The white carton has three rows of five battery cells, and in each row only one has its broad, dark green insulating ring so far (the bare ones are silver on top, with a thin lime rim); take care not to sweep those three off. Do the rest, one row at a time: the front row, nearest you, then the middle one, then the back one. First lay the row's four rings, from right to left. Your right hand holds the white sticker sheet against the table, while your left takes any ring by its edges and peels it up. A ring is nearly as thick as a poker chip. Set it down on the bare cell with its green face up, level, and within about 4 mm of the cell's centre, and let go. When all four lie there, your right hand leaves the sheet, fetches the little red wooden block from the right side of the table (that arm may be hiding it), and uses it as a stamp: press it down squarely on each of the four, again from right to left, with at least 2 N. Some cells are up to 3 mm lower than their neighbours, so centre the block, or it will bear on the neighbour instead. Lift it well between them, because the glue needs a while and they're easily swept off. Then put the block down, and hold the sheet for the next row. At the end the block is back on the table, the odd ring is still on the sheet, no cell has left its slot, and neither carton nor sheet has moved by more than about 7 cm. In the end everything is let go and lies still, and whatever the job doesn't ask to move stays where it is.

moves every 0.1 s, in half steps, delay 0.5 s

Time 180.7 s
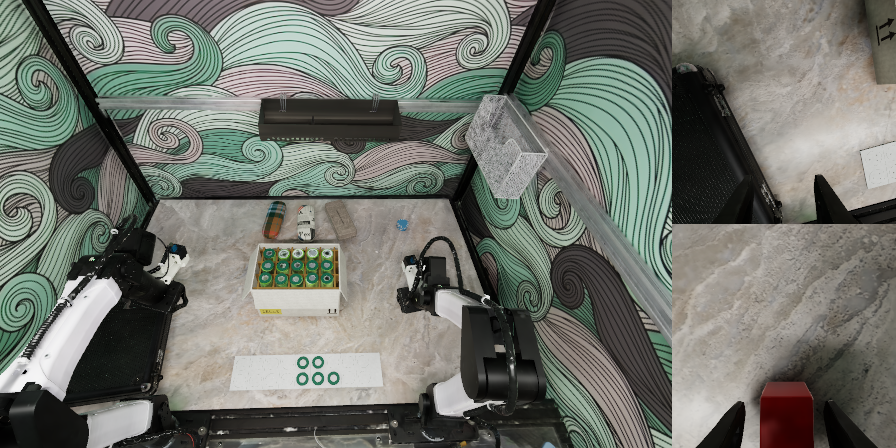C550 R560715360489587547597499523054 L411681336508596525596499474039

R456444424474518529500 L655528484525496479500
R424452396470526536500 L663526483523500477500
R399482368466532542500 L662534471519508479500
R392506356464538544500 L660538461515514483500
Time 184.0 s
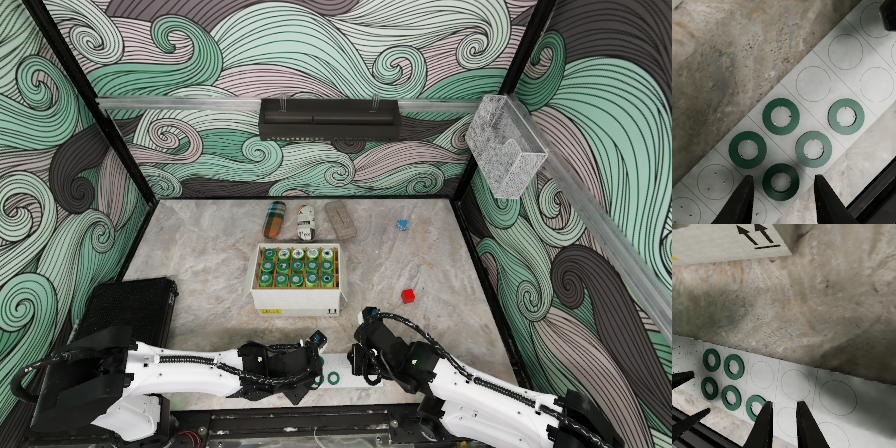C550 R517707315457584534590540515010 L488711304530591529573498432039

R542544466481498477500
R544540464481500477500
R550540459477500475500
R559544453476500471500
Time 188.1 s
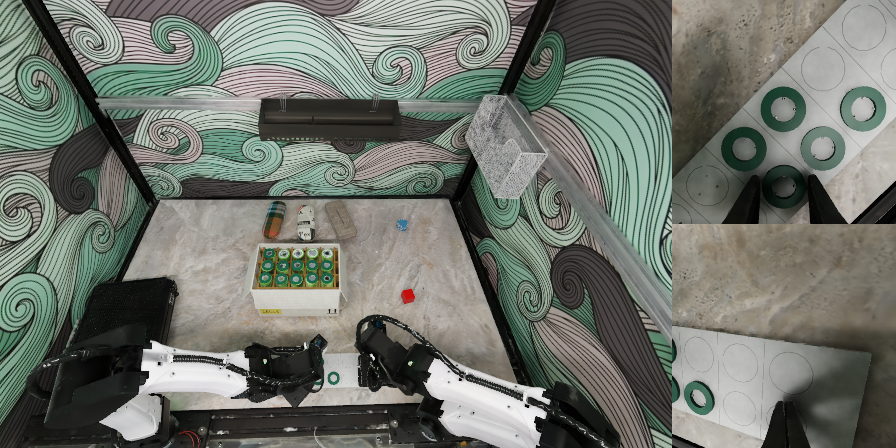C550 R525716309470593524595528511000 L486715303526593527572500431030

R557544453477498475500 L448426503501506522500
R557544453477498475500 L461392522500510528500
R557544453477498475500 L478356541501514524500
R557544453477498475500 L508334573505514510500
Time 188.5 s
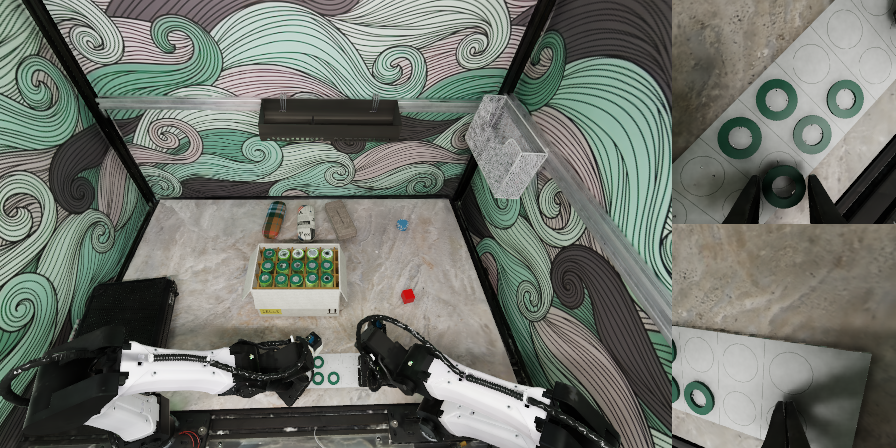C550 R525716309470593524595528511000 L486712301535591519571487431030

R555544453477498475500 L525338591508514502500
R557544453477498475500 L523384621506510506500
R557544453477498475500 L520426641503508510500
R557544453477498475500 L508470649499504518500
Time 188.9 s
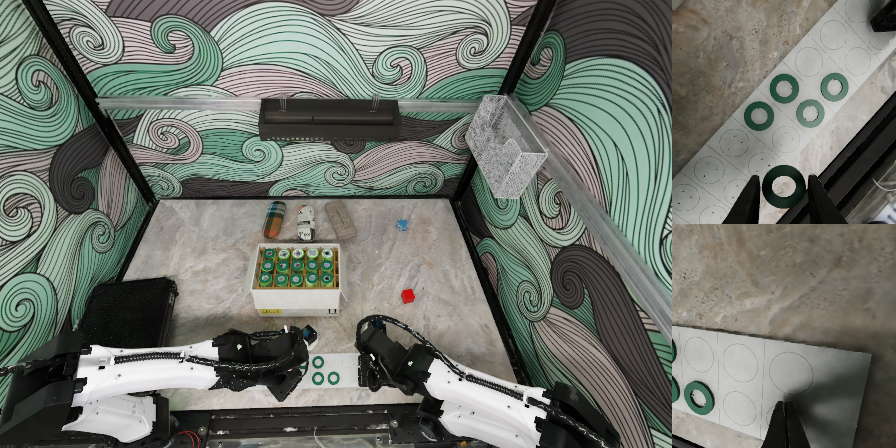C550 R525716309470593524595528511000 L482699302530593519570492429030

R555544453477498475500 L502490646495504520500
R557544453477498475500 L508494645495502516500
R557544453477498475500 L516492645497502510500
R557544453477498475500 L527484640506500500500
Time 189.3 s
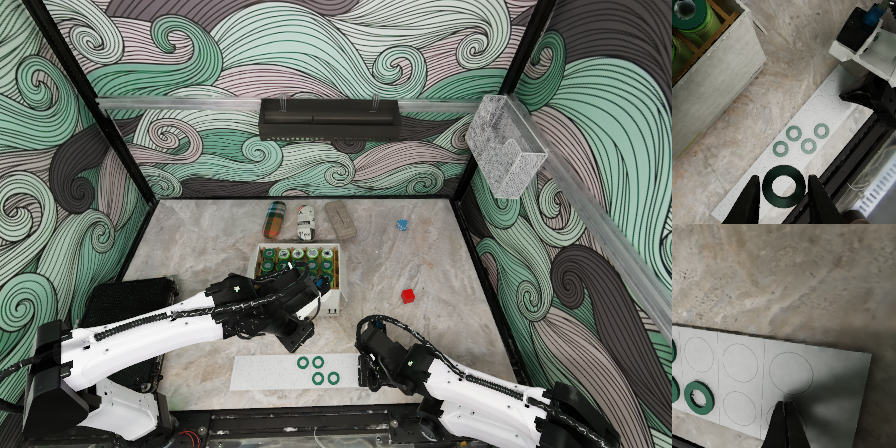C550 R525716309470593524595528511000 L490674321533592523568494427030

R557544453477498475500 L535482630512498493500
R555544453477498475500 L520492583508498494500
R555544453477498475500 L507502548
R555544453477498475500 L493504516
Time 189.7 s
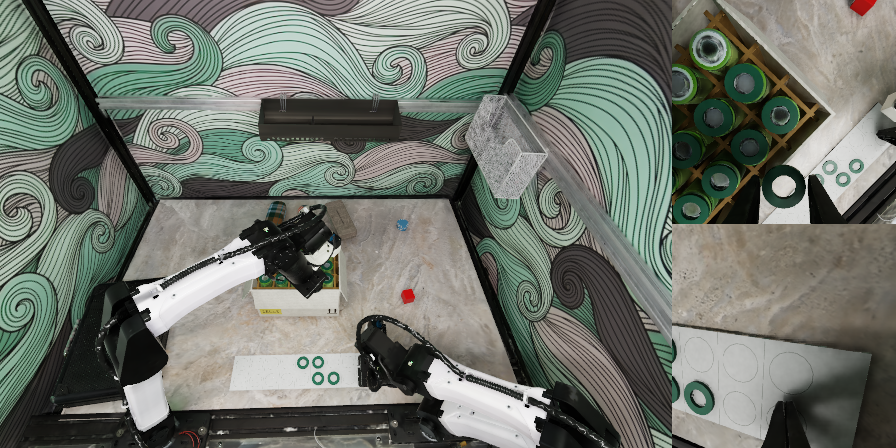C550 R525716309470593524595528511000 L493673348525594522570498429030

R557544453477498475500 L495496510
R557544453477498475500 L495492510
R557544453477498475500 L495492510
R557544453477498475500 L495492510
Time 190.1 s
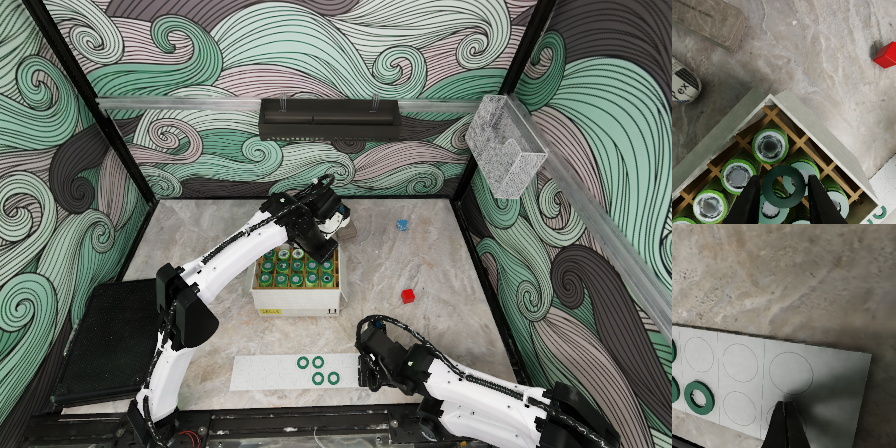C550 R525716309470593524595528511000 L499673368526593527571500430030

R557544453477498475500 L495492510
R555544453477498475500 L495492510
R555544453477498475500 L498492508
R555544453477498475500 L500492504
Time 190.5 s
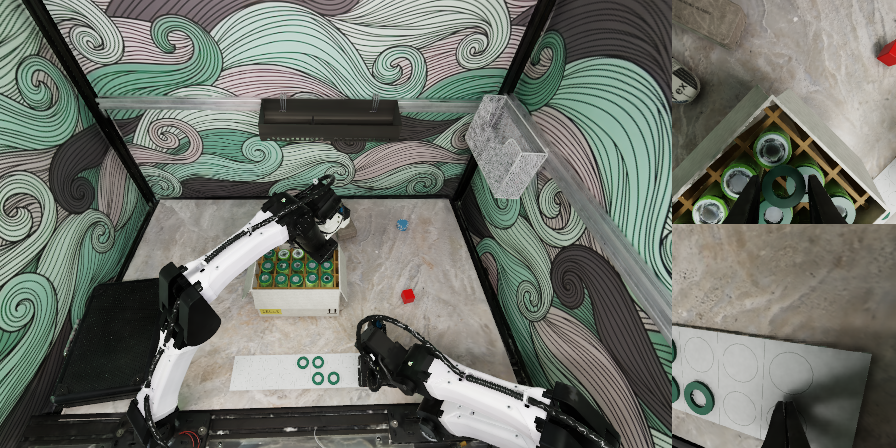C550 R525716309470593524595528511000 L499674368526593526571500429030

R557544453477498475500 L502496500
R557544453477498475500
R557544453477498475500
R557544453477498475500
R557544453477498475500 L508508508
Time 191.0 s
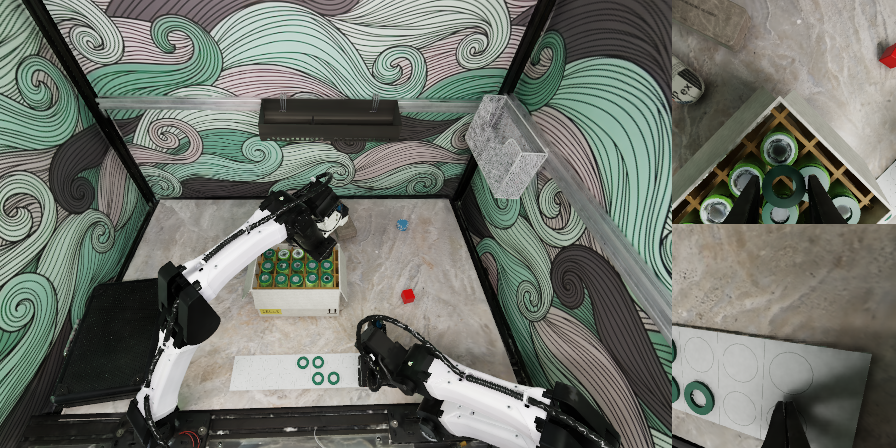C550 R525716309470593524595528511000 L498673369526593527571500430030

R555544453477498475500 L513514517
R555544453477498475500 L515520521
R557544453477498475500 L511526517
R557544453477498475500 L505522510
R557544453477498475500 L504516508
R557544453477498475500 L502510508500498502500
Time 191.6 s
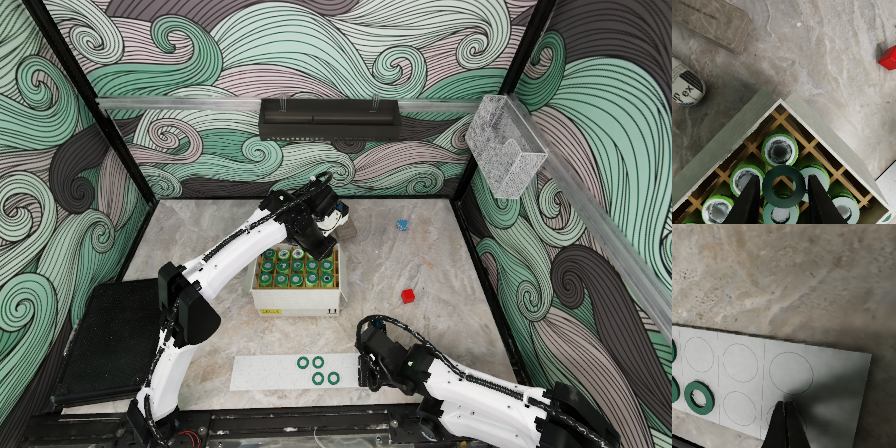C550 R525716309470592524595528511000 L499673370527592527571500430030

R555544453477498475500 L502508508
R557544453477498475500 L502506506
R557544453477498475500 L498506502
R557544453477498475500 L498504502
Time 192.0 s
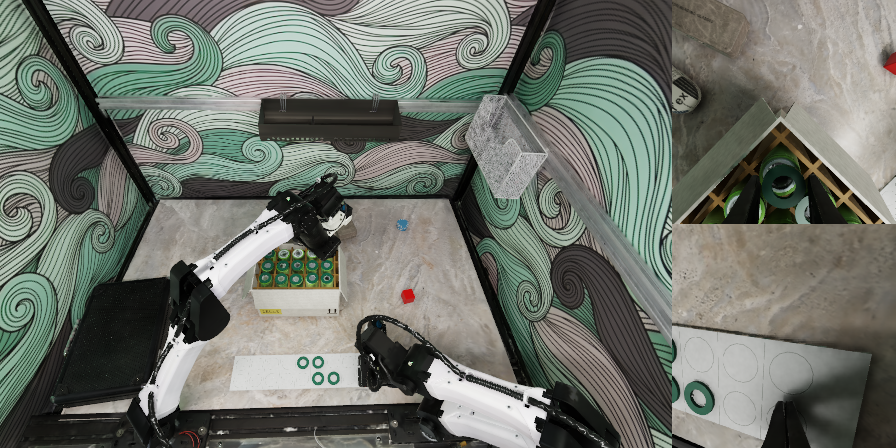C550 R525716309470592524595528511000 L501677372526593526571500430030

R555544453477498475500 L498502502
R555544453477498475500 L498502502
R557544453477498475500 L498502502
R557544453477498475500 L498502502
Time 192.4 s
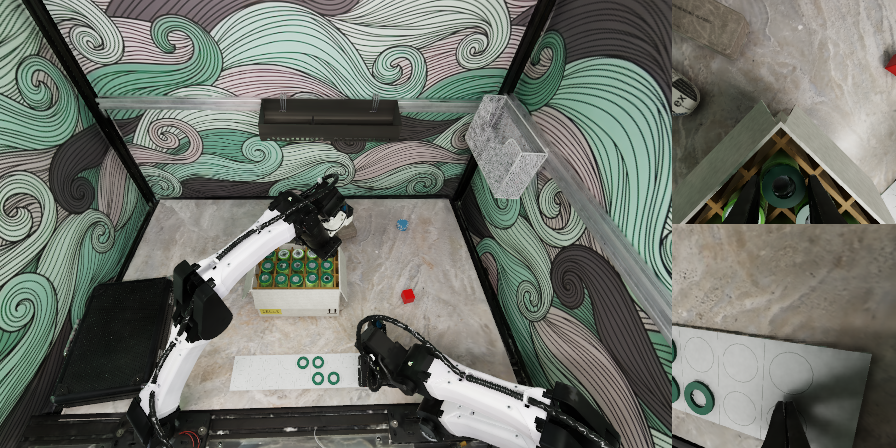C550 R525716309470592524595528511000 L501678373526593526571500430030

R557544453477498475500
R557544453477498475500
R555544453477498475500 L498502502500500500504
R555544453477498475500
R557544453477498475500
R557544453477498475500
R557544453477498475500
R555544453477498475500
R555544453477498475500
R557544453477498475500
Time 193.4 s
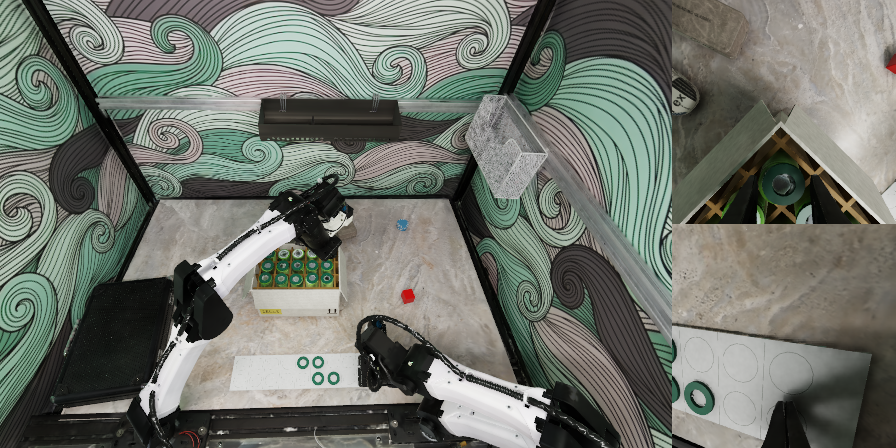C550 R525716309470592524595528511000 L501678373526593526571500430034

R557544453477498475500
R557544453477498475500
R555544453477498475500
R557544453477498475500
R557544453477498475500
R557544453477498475500
R555544453477498475500 L502496500
R555544453477498475500 L500496500
R557544453477498475500 L502496500
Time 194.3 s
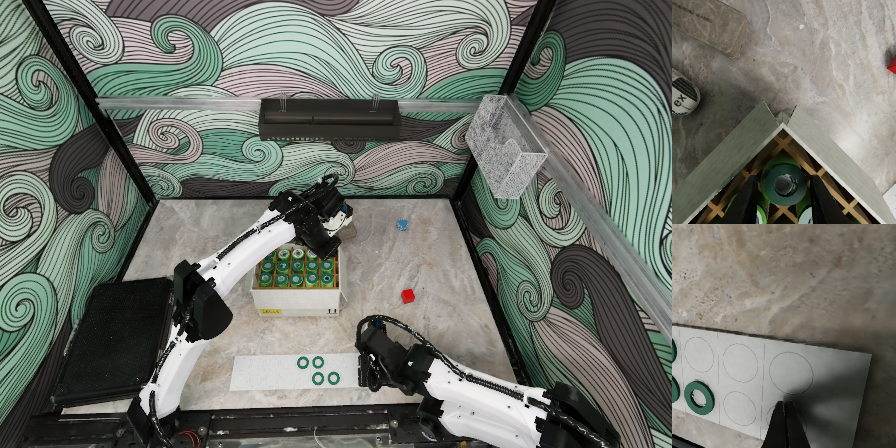C550 R525716309470592524595528511000 L501678373526593526571500430034

R557544453477498475500 L502496500
R557544453477498475500 L502496500
R555544453477498475500 L500496500
R555544453477498475500 L502496500
R557544453477498475500
R557544453477498475500 L500496500
R557544453477498475500
R557544453477498475500
R555544453477498475500
R555544453477498475500 L500490498500500498500
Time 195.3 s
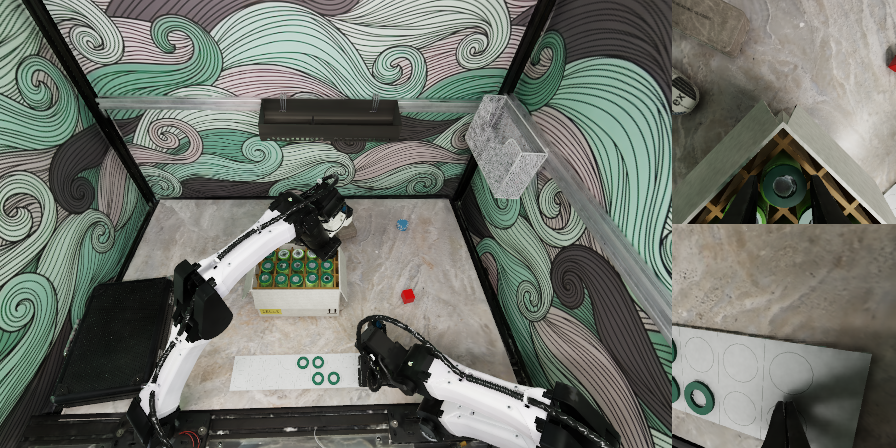C550 R525716309470592524595528511000 L501679373526593526571500430034

R557544453477498473500 L500480498502500498500
R557544453477498475500 L500462500506500494500
R557544455477500475500 L500448500510500493500
R557544455477500475500 L497440480511498491500
R557544453477498475500 L496424460513496489500
R555544453477498475500 L485424411513494487500
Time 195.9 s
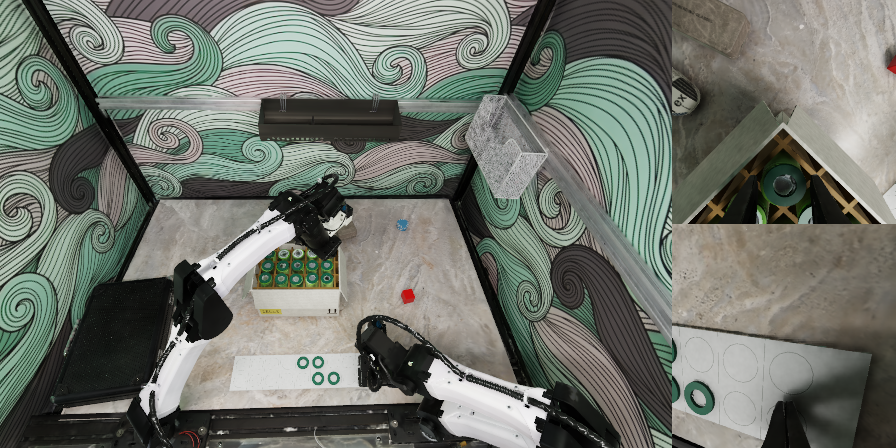C550 R525716309470592524595528511000 L501678373526593526571500430034

R555544453477498475500 L481428377513490485500
R555544453477498475500 L492444355515492479500
R557544453477498475500 L509448366520490471500
R557544453477498475500 L516490381520494469500
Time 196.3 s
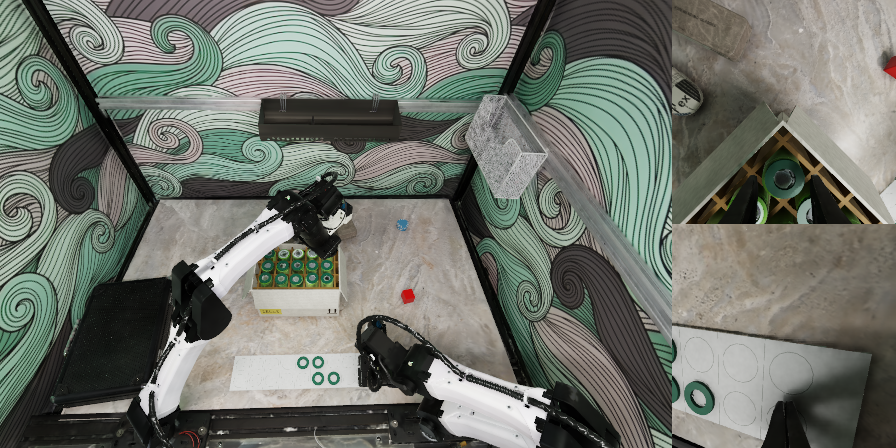C550 R525716309470592524595528511000 L500676372527593527571500430034

R557544453477498473500 L518526391518496471500
R557544453477498475500 L513578409511496477500
R557544453477498475500 L512604425509496480500
R557544455477500475500 L503622438507496486500
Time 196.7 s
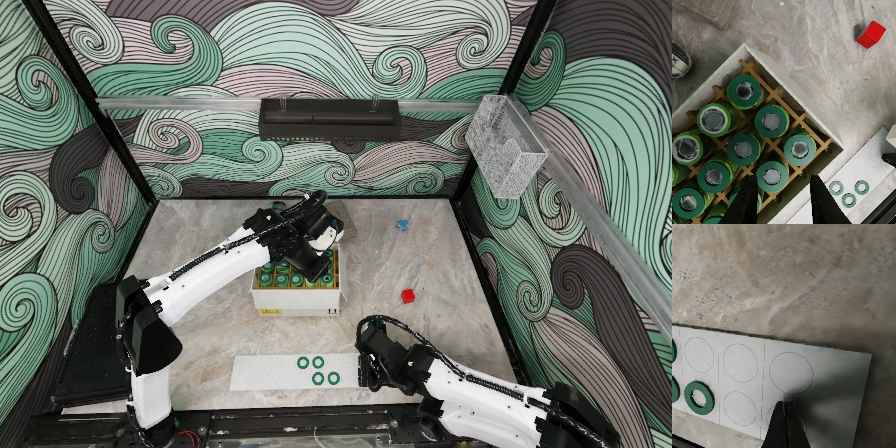C550 R525716309470592524595528511000 L495669350529591529572499431034

R555544453477498475500 L497626442505498490500
R555544453477498475500 L493608450504500494500
R557544453477498473500 L490592457502502496500
R557544453477498475500 L493564478502500496500
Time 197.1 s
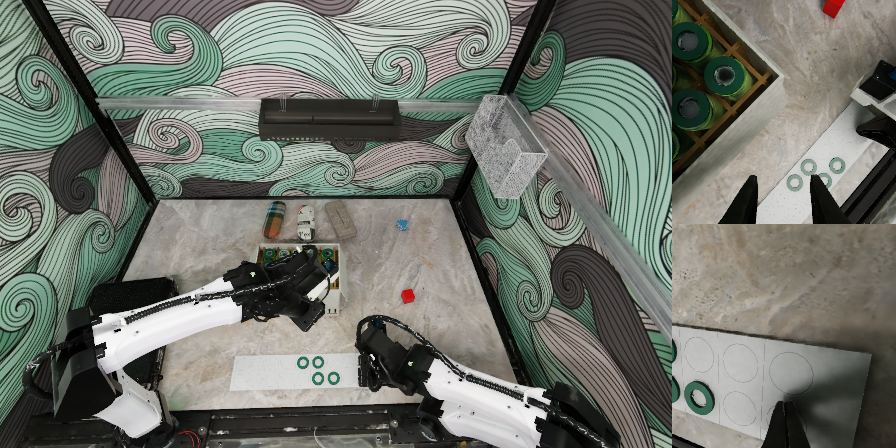C550 R525716309470592524595528511000 L494679328535589530570497429034

R557544455477500475500 L489554487502498500500
R557544455477500475500 L494534496
R557544453477498475500 L500518498
R555544453477498475500 L502508498
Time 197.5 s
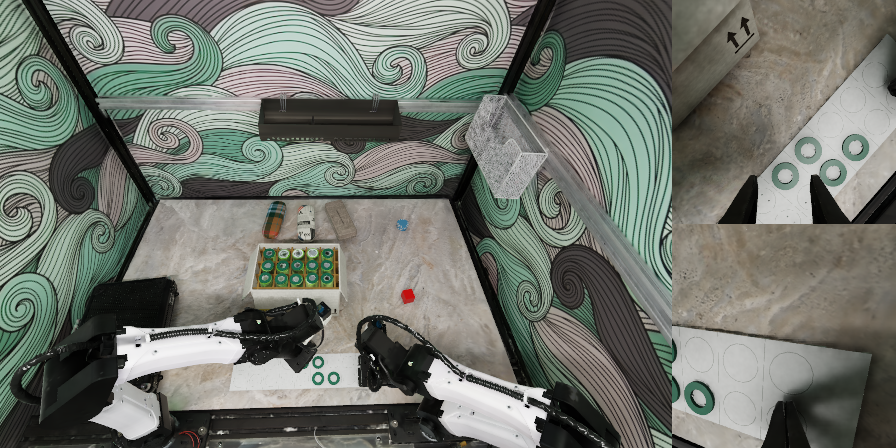C550 R525716309470592524595528511000 L489703316531591527569498428034

R555544453477498473500 L500506498
R557544453477498473500 L498508498
R557544455477500475500 L496508498
R557544455477500475500 L496506498
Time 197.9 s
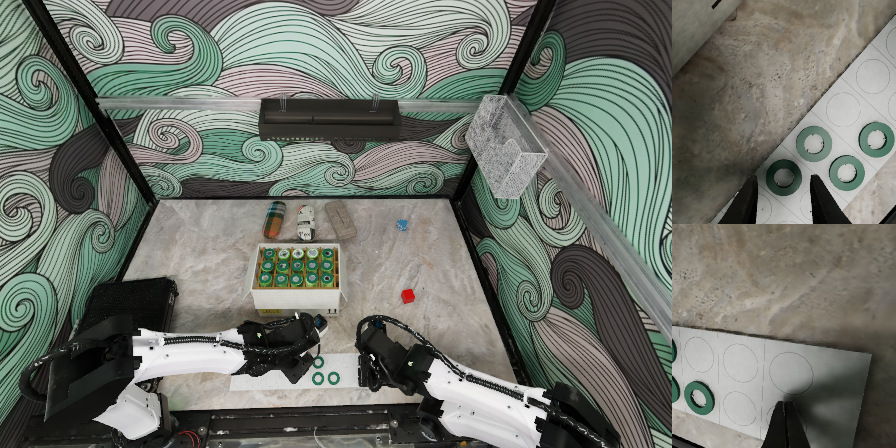C550 R525716309470592524595528511000 L487711313530592526569498427034

R557544455477500473500 L498504500
R557544453477498475500
R557544453477498475500
R557544455477500475500
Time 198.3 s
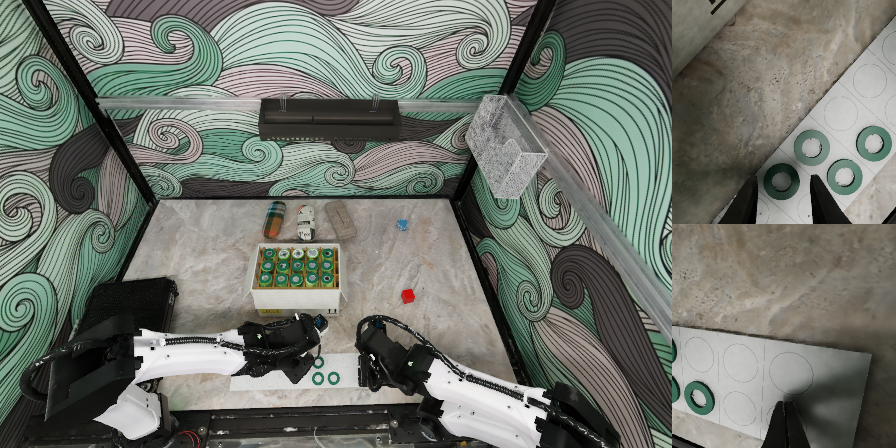C550 R525716309470592524595528511000 L488711313531591527569498428034

R557544453477498473500
R555544453477498475500
R557544453477498475500 L496510496498502504506
R557544455477500475500 L496516494496502506506
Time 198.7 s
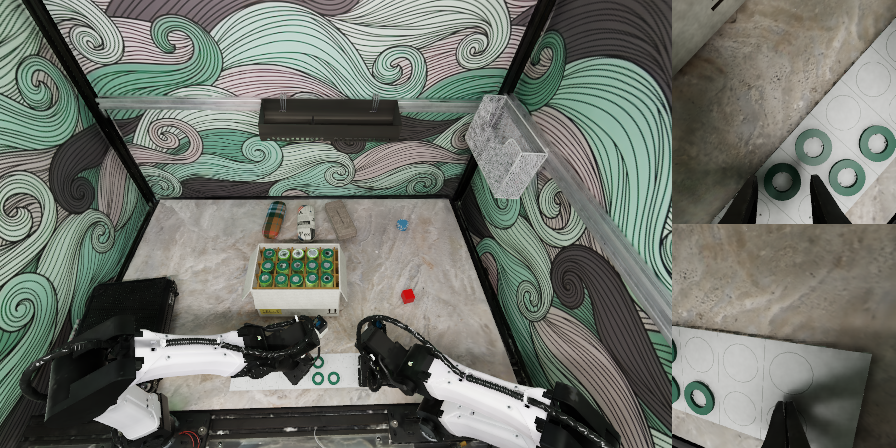C550 R525716309470592524595528511000 L487711313531591528569498428034

R557544453477498473500 L494520494496502508500
R555544453477498475500 L494520494496502508500
R557544453477498473500 L496514496498502506500
R557544455477500475500 L496510496
R557544455477500475500 L498504498
R557544455477500473500
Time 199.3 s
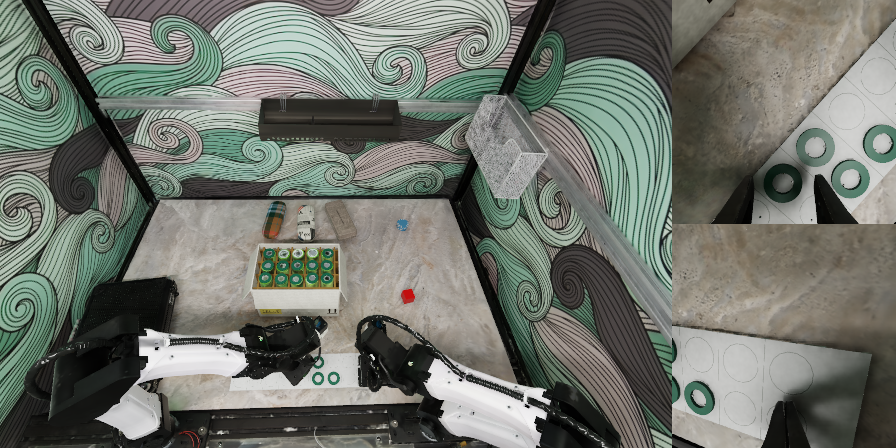C550 R525716309470592524595528511000 L487713313529592527569499428039

R557544453477498473500
R557544453477498475500
R557544455477500475500
R557544455477500473500
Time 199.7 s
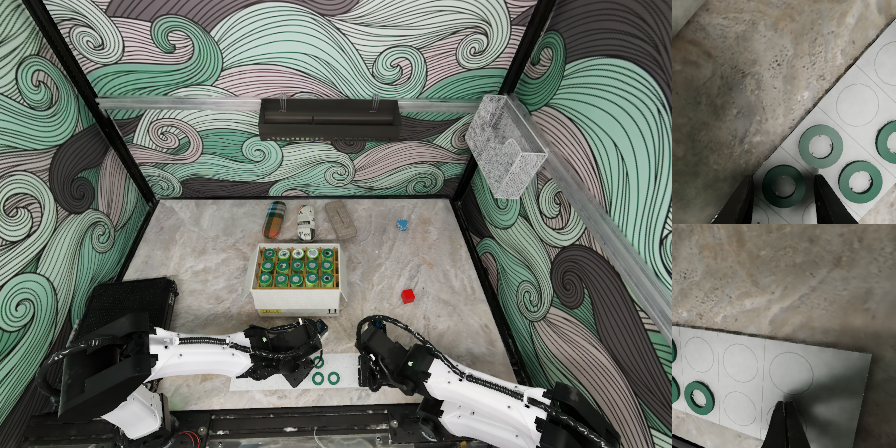C550 R525716309470592524595528511000 L486715313527593526569500428039

R557544453477498475500
R557544453477498475500
R557544455477500473500 L500500498498500502489
R557544453477498473500 L500500500498500502489
R557542453477498475500 L500500498498500500493
R557544455477500475500
R557544453477500475500
R557544453477498473500
R557544453477498473500 L508494492490504491500
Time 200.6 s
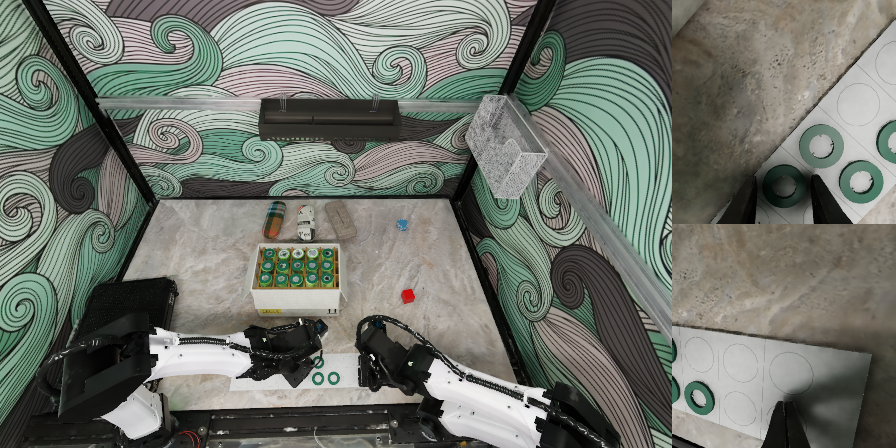C550 R525716309470592524595528511000 L486715313527593526569500428033

R557544455477500475500 L519488487483506481500
R557544455477500475500 L517474487481506475500
R557544455477500473500 L513462489484504469500
R557544453477498473500 L497450488493502476500
R557544453477498473500 L482440491505500484500
R557544455477500473500 L464426494504502502500
R557544455477500475500 L444422491497504520500
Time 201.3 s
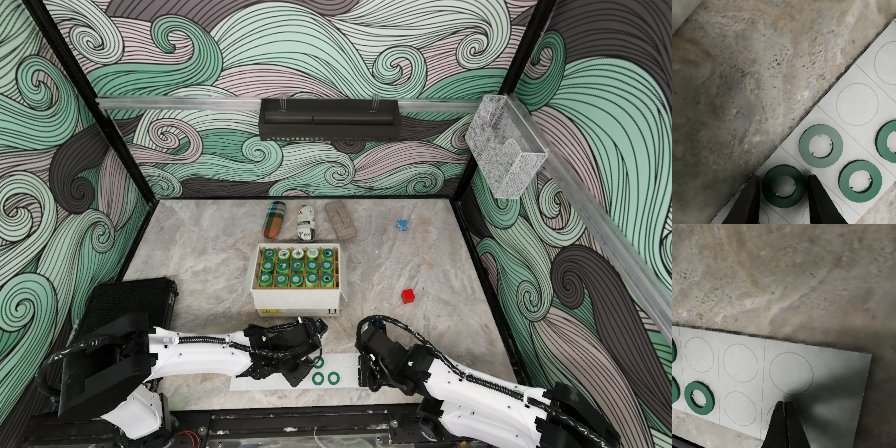C550 R525716309470592524595528511000 L486715313528593524569497428030

R557544455477500475500 L455386510495508524500
R557544455477500473500 L472348531497512522500
R557544453477498473500 L502328572506512508500
R557544453477498473500 L519330601510512501500
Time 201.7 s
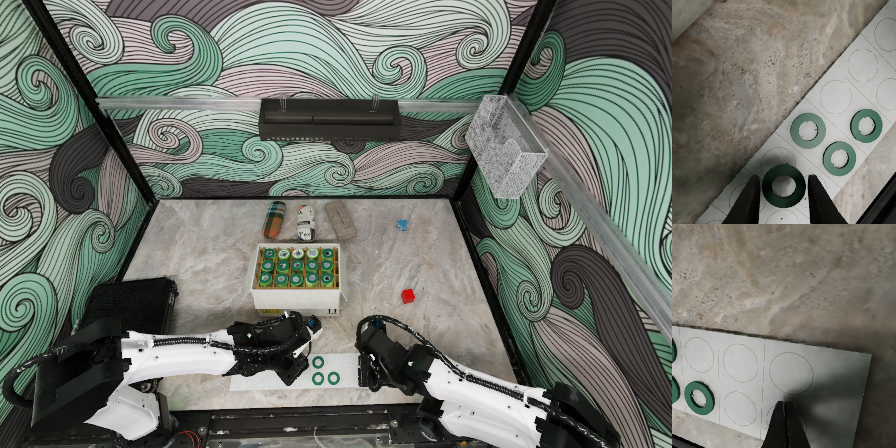C550 R525716309470592524595528511000 L485709311537591520568488428030

R557544455477500473500 L511392631506508506500
R557544455477500475500 L502446648499504514500
R557544455477500475500 L496486654497500518500
R557544455477500473500 L500498656497498514500
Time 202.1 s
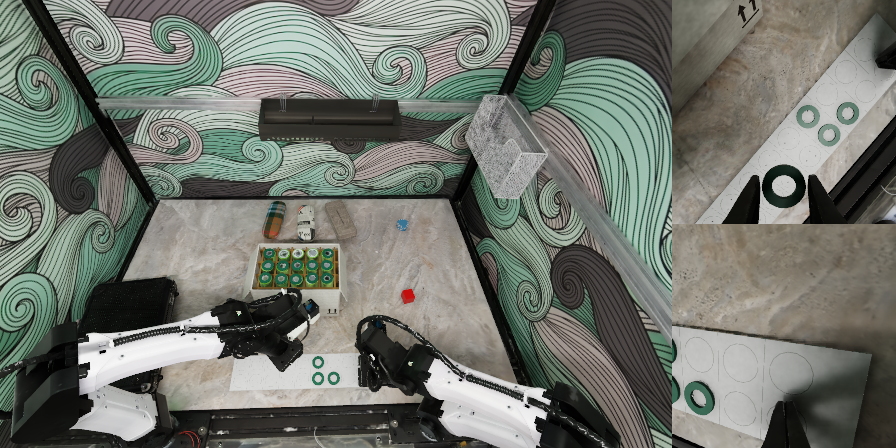C550 R525716309470592524595528511000 L483690315531593519567493426030

R557544453477498475500 L512492643504498502500
R557544453477498475500 L523484635508498494500
R557544455477500475500 L515492587506500494500
R557544453477498473500 L507504548502502496500
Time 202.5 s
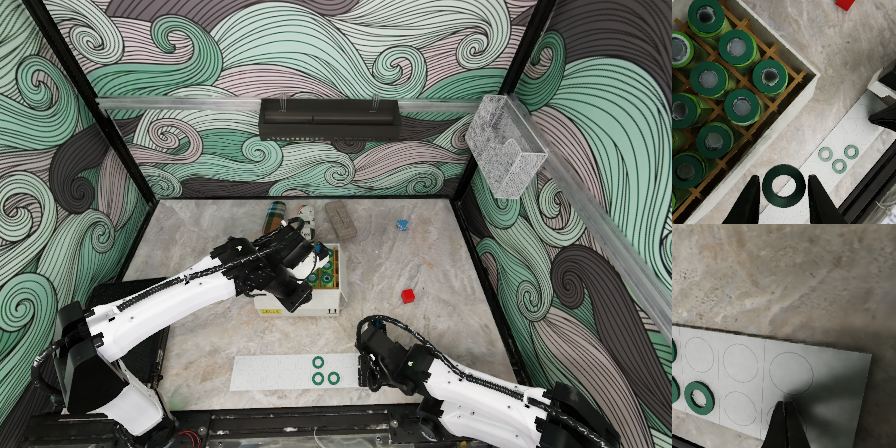C550 R525716309470592524595528511000 L487671340530592525568497427030

R557544453477498475500 L497506512
R557544453477498475500 L502498504
R557544455477500475500 L502496504
R555544453477498475500 L502496504
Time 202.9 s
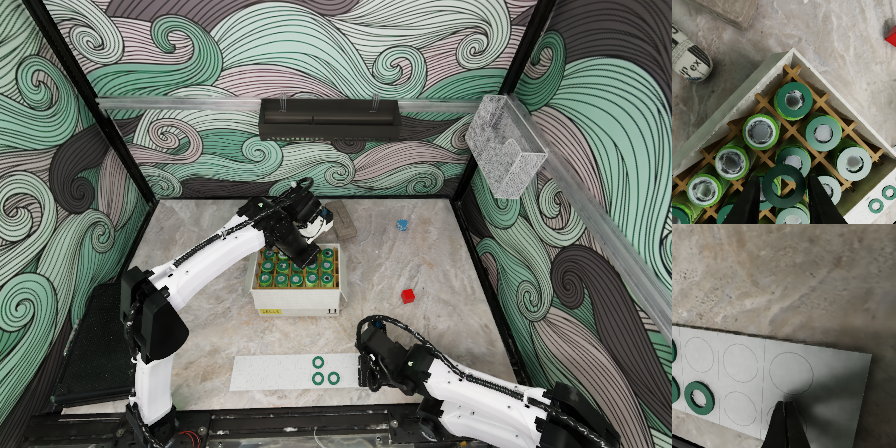C550 R525716309470592524595528511000 L489672366526592528572501430030

R557544453477498475500 L502496506
R557544453477498475500 L502496506
R557544453477498473500 L502496506
R555544453477498473500 L502494504
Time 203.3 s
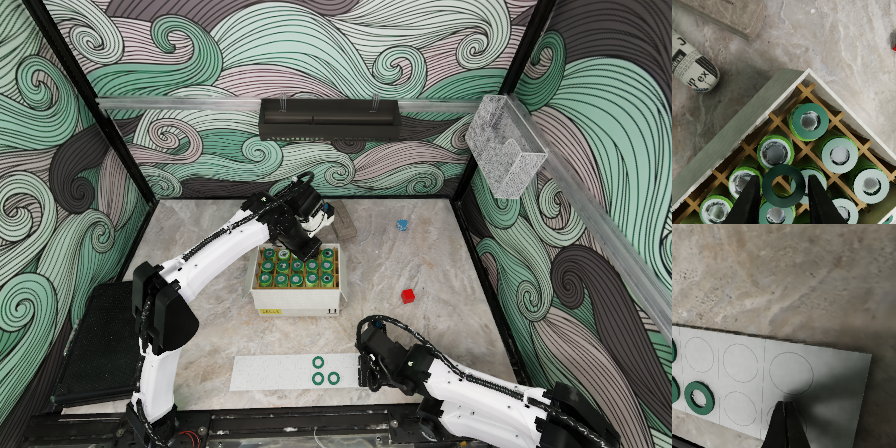C550 R525716309470592524595528511000 L489673369526592528571501430030

R557544453477498473500 L504494502
R557544455477500475500 L502496502
R557544455477500475500 L502496502
R557544455477500473500
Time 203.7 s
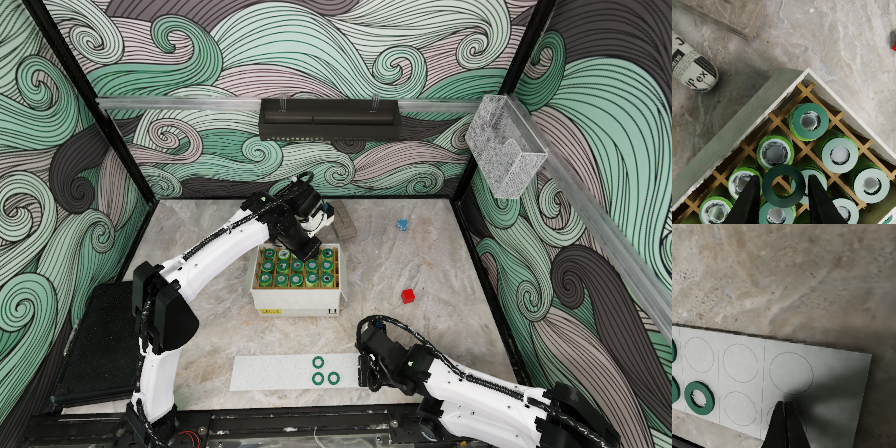C550 R525716309470592524595528511000 L489673369527592527571500429030

R557544453477498473500
R557544453477498475500
R557544455477500473500
R557544455477500475500
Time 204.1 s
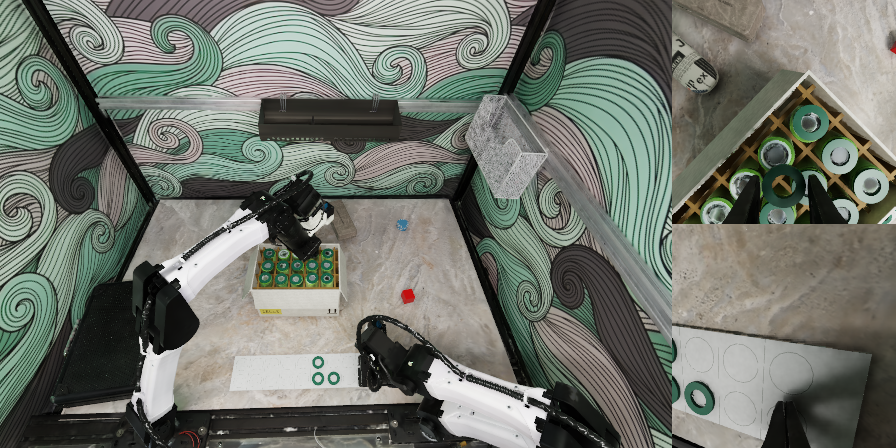C550 R525716309470592524595528511000 L490673369527592527571500429030

R557544453477500473500 L503510510
R557544455477500473500 L507520520498498502500
R557544455477500475500 L509526523
R557544455477498473500 L505526518
R557544455477498473500 L500520506498498504500
R557544453477498475500 L500510504
R557544455477500475500 L500504502
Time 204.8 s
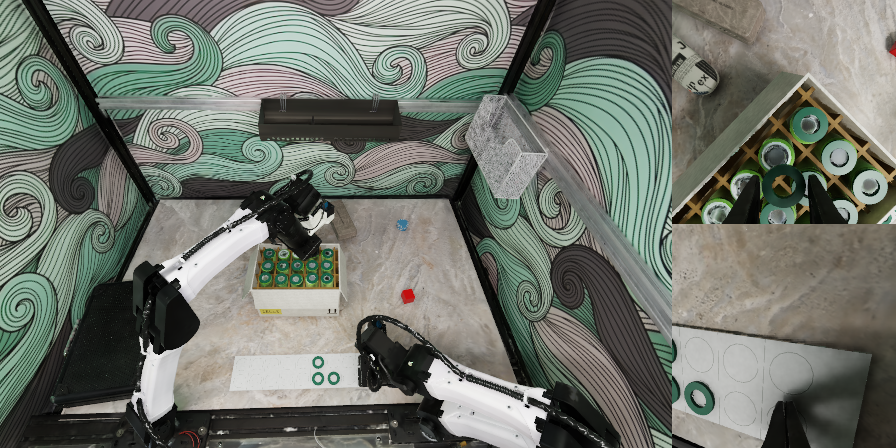C550 R525716309470592524595528511000 L490673370528592528571500429030

R557544453477500475500
R557544453477498475500
R557544453477498475500
R557544453477498475500
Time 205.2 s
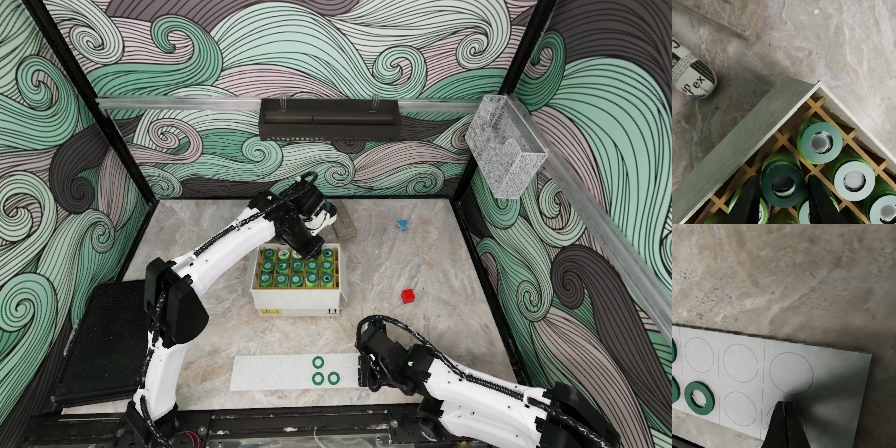C550 R525716309470592524595528511000 L491677373526593526571500430030

R557544453477498473500
R557544453477498475500
R557544453477498475500
R557544453477498475500
R557544453477498473500
R557544453477498475500 L498504498
R557544453477498475500
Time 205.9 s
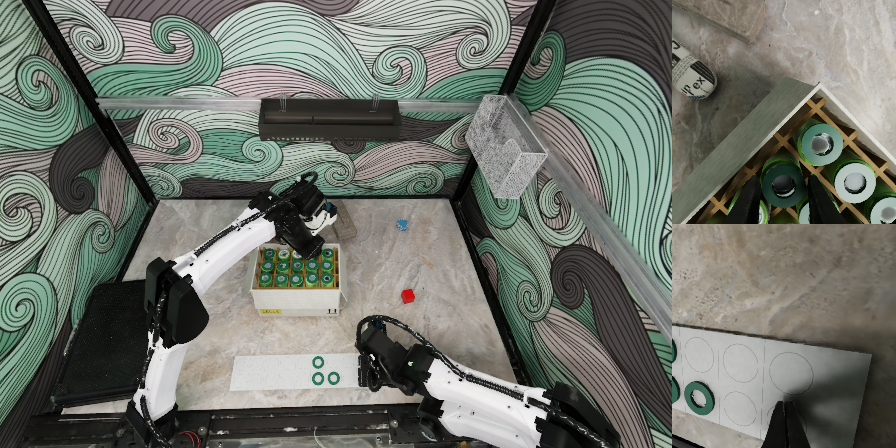C550 R525716309470592524595528511000 L491677373527593527571500430030

R557544453477498475500
R555544453477498475500
R557544453477498475500
R557544453477498475500 L500498500498500500504
R557544453477498473500
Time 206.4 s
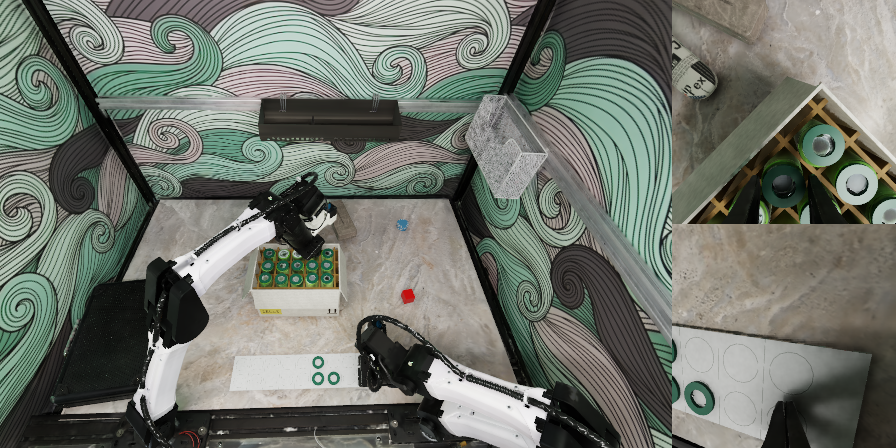C550 R525716309470592524595528511000 L491677373526593527571500430030

R555544453477498475500
R557544453477498475500
R557544455477500475500
R557544453477498473500
R557544453477498475500
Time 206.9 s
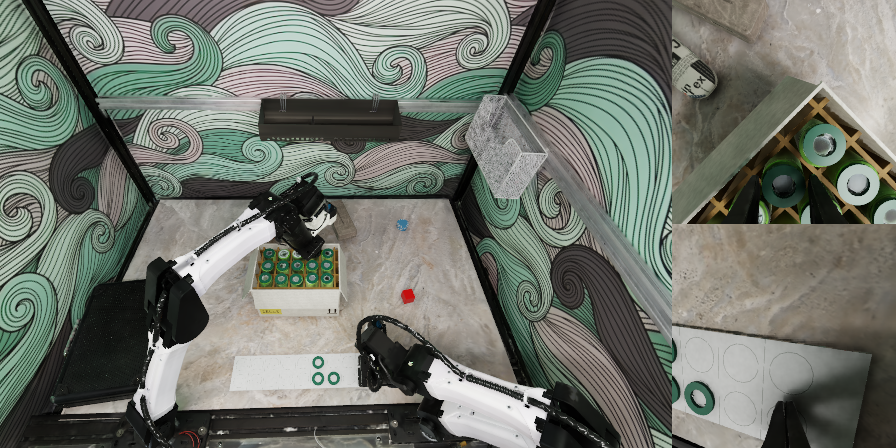C550 R525716309470592524595528511000 L491678373526593527571500430032

R557544453477498475500
R557544453477500473500
R555544453477498473500
R557544455477500473500
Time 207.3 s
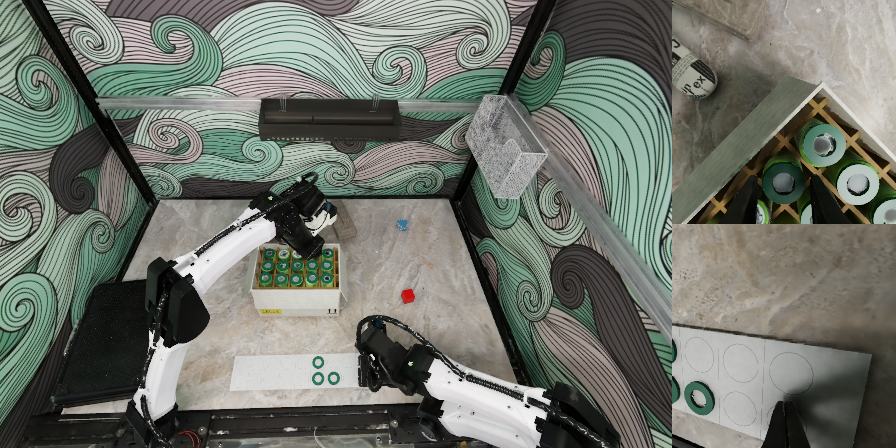C550 R525716309470592524595528511000 L491678373526593527571500430033

R557544455477498473500
R557544455477498473500
R557544455477500475500
R557544455477500475500 L500490500502500498500
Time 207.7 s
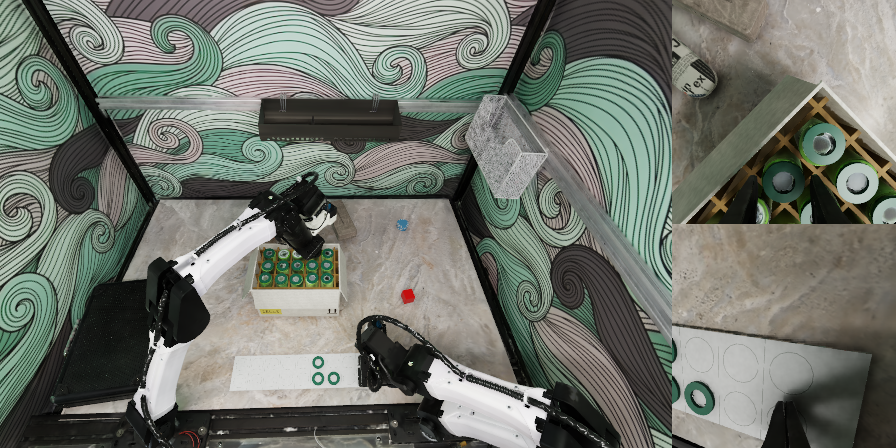C550 R525716309470592524595528511000 L491677373526593526571500430033

R557544453477500475500 L500480500504500496500
R557544453477498475500 L500462502508500492500
R557544453477498475500 L502444502513500491500
R557544453477500473500 L505430478513496489500
R557544453477498475500 L508414454513492489500
R557544453477500475500 L511416404513486487500
R557544455477500473500 L518430359511484489500
R557544453477498475500 L531454337511484483500
R557544455477500473500 L546462350515482475500
R557544455477500473500 L549502368515484473500
R557544453477498475500 L549534378513488473500
R557544455477500475500 L538578392509490476500
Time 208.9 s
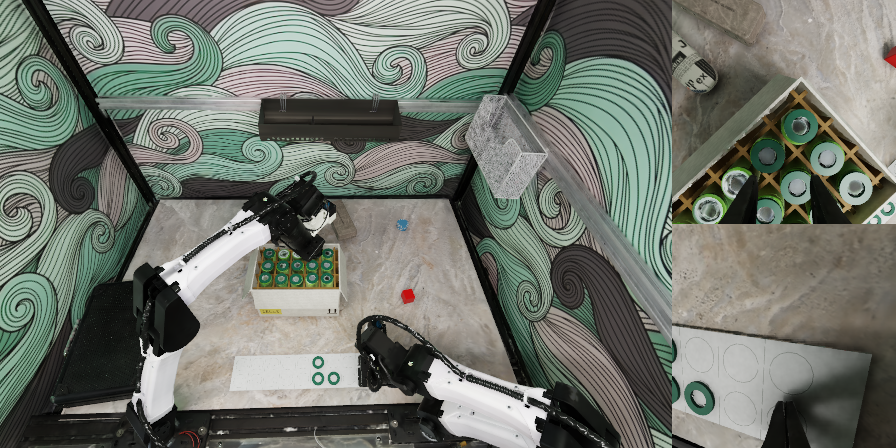C550 R525716309470592524595528511000 L492671365527592529574499433033

R557544455477500475500 L531600402507490480500
R557544453477498475500 L521612411505492484500
R557544453477498475500 L517614413505496488500
R555544453477498475500 L508600428504500492500
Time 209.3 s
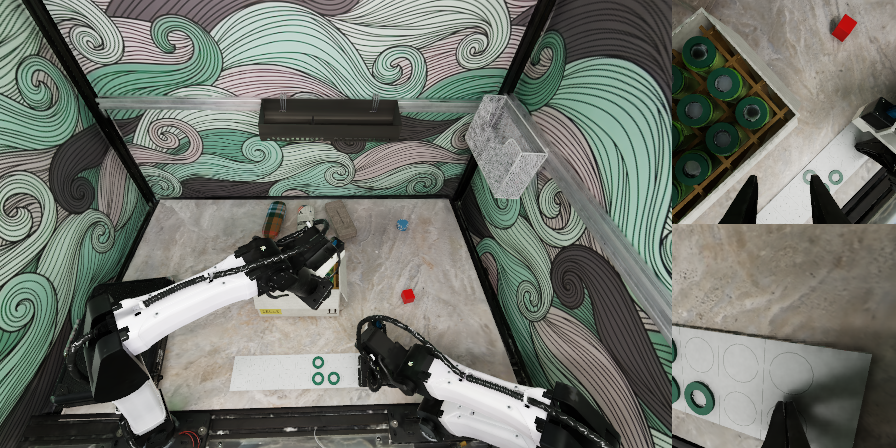C550 R525716309470592524595528511000 L498671335532589531575496433033

R555544453477498475500 L501592440504502498500
R557544453477498473500 L494574468504500502500
R557544453477498475500 L483562483504498506500
R557544453477500475500 L486534499
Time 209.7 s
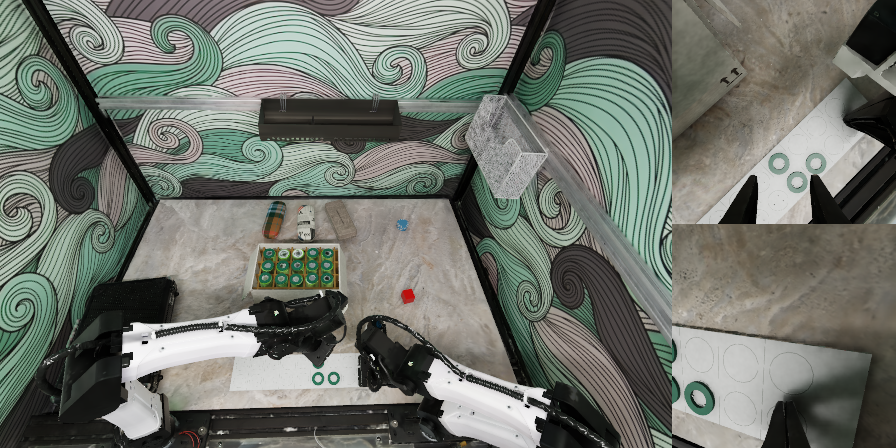C550 R525716309470592524595528511000 L500693315531591528574495433033

R557544453477500473500 L494512504
R557544453477498473500 L496504504506500498500
R557544455477498473500 L494504502
R557544455477500473500 L492504502
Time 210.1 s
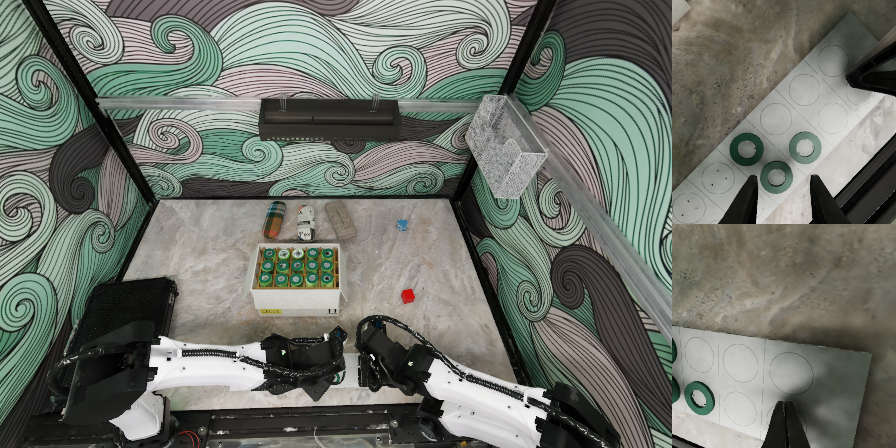C550 R525716309470592524595528511000 L498709304529592526572496431033

R557544455477500475500 L490504501
R557544455477500475500 L492504502
R557544455477500475500 L496500502
R557544453477498475500 L500496500
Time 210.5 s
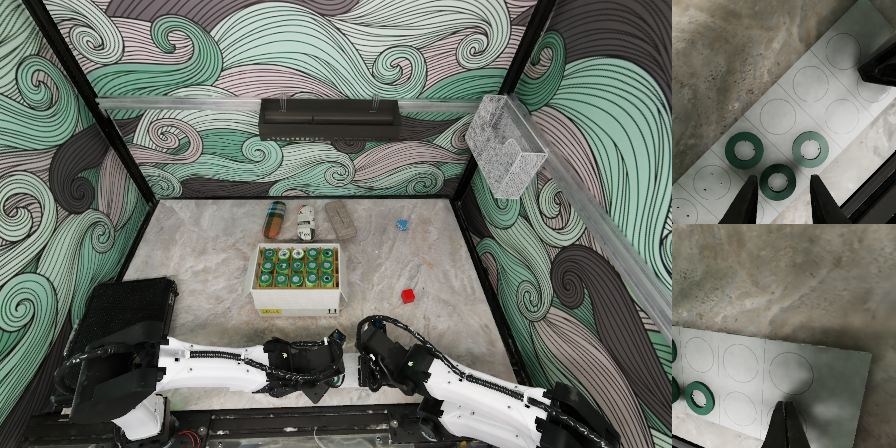C550 R525716309470592524595528511000 L498711304529592526573496432033

R557544453477498475500 L502494500
R555544453477498475500 L500494500
R555544453477498475500 L500494500
R557544453477498475500 L500496500
